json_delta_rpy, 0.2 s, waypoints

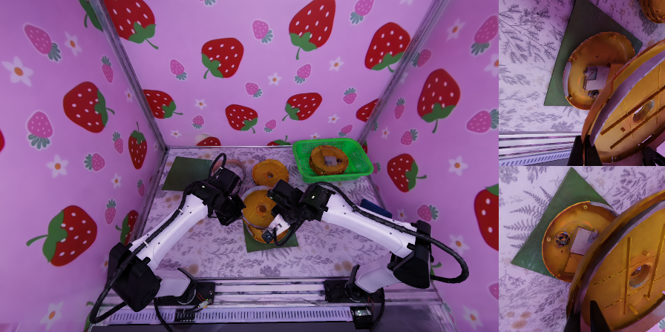R 203 -37 183, 25 21 -95, 66 68 33, 9. L 225 107 174, 14 -41 -90, 46 -78 42, 2. Camera -118 77 874, 64 -1 -77, -1 -100 0

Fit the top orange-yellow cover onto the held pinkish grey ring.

{"right": {"position": {"x": -8.6, "y": -7.8, "z": 18.7}, "rotation": {"roll": -0.2, "pitch": 0.2, "yaw": 0.2}}, "left": {"position": {"x": 1.6, "y": 0.9, "z": 0.1}, "grip": 0.00}}
